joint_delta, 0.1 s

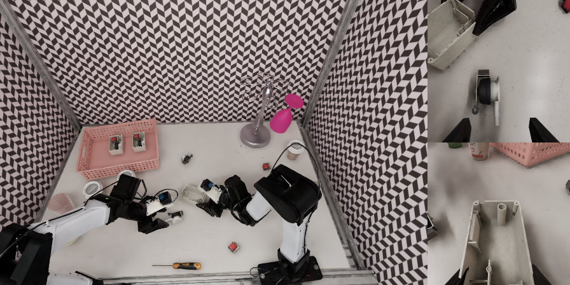R joints 31 105 23 52 -26 -15, 287 -51 30, 45 77 -46, 87 -50 1, 56. L joints -27 82 38 -23 34 47, 216 90 66, 5 -66 -75, -99 -15 6, 54. Camera -147 -36 874, 64 -9 -76, -14 -99 0

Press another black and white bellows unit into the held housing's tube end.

R500500500500500500459 L491497493552473469501
